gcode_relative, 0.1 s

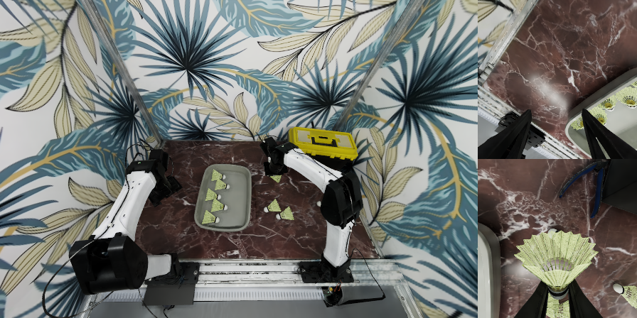R 411 -135 112, 28 -12 -95, 6 -99 15, 26. L 261 344 159, 12 11 -99, 70 -72 0, 74. Camera -43 58 798, 62 -2 -78, -1 -100 2

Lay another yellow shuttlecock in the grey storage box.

T1 G91 G1 X0.5 Y9.9 Z0.0 A-0.5 B-0.2 C4.0 S12.2
T2 G91 G1 X0.0 Y0.0 Z0.0 A0.0 B0.0 C0.0 S73.9
